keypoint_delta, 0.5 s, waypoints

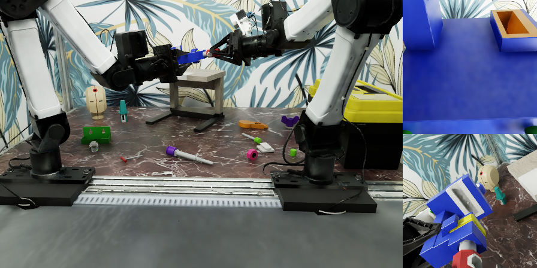R 44 80 962, -88 17 44, 47 49 73, 32. L -43 96 954, 66 -11 74, -19 -98 2, 26. Camera 354, 0 32 95, 100 0 0

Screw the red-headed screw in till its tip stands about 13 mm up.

R500499498507506510495495490 L500500500505525500495474500
